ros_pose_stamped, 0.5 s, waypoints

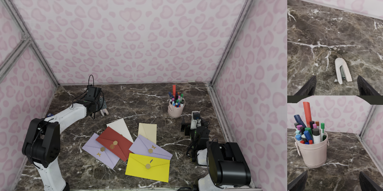R 368 -332 115, 97 -7 -24, -4 -99 9, 91. L 487 217 112, 64 13 -76, 26 -96 6, 70. Camera -106 -57 917, 63 -1 -78, -2 -100 0
right_pose: {position: {x: 0.3677, y: -0.3322, z: 0.1150}, orientation: {x: 0.789, y: 0.011, z: 0.612, w: 0.050}}
right_gripper: {position: 0.0908}
left_pose: {position: {x: 0.4866, y: 0.2169, z: 0.1120}, orientation: {x: -0.928, y: -0.134, z: -0.347, w: 0.021}}
left_gripper: {position: 0.0701}

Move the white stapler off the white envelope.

right_pose: {position: {x: 0.3677, y: -0.3322, z: 0.1151}, orientation: {x: 0.789, y: 0.011, z: 0.613, w: 0.050}}
left_pose: {position: {x: 0.4951, y: 0.2022, z: 0.0841}, orientation: {x: -0.958, y: -0.215, z: -0.185, w: 0.035}}
left_gripper: {position: 0.0690}
